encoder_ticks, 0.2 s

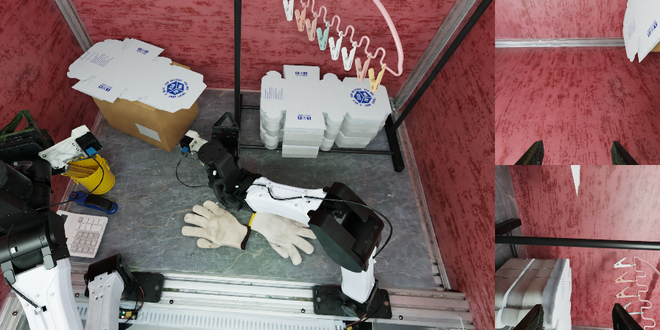R joints 57 111 74 27 57 -81, 393 51 240, 100 0 -8, 8 2 100, 53. L joints 28 33 53 -20 6 90, 229 403 411, 93 37 1, 0 1 -100, 54. Camera -88 -23 853, 50 2 -86, 6 -100 1
2700,3311,2889,2361,2697,1124,53,2369,2425,2656,1823,2114,3074,54

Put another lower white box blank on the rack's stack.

2738,3414,3005,2372,2784,1120,54,2369,2425,2656,1823,2114,3074,54
